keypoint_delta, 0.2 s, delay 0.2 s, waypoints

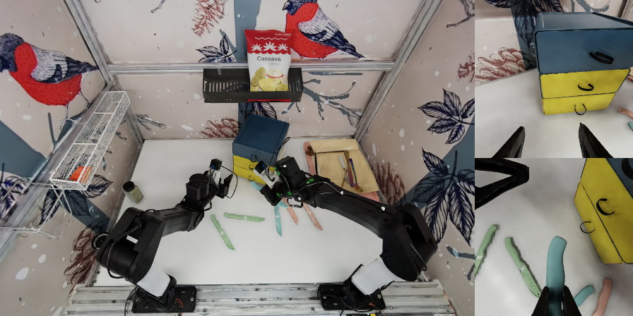R 96 734 454, -48 77 43, 68 1 74, 16. L -54 723 523, 46 26 85, 88 0 -48, 52. Camera 884, 0 77 64, 100 0 0

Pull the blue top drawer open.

R519425507507491524488491499 L541486497486503511490505499
